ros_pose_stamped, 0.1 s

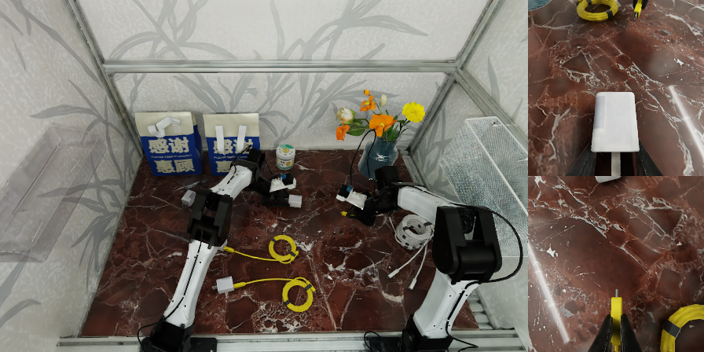R 402 -217 43, 26 46 -85, 90 -43 4, 9. L 476 -6 20, -13 -81 -57, -99 15 1, 35. Camera -111 84 875, 63 -1 -77, 0 -100 1
right_pose: {position: {x: 0.4022, y: -0.2167, z: 0.0432}, orientation: {x: -0.810, y: -0.519, z: -0.241, w: 0.130}}
right_gripper: {position: 0.0085}
left_pose: {position: {x: 0.4757, y: -0.0060, z: 0.0201}, orientation: {x: 0.579, y: -0.671, z: 0.300, w: 0.354}}
left_gripper: {position: 0.0347}

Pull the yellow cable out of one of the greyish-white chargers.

right_pose: {position: {x: 0.4027, y: -0.2155, z: 0.0270}, orientation: {x: -0.719, y: -0.578, z: -0.292, w: 0.252}}
right_gripper: {position: 0.0000}
left_gripper: {position: 0.0000}
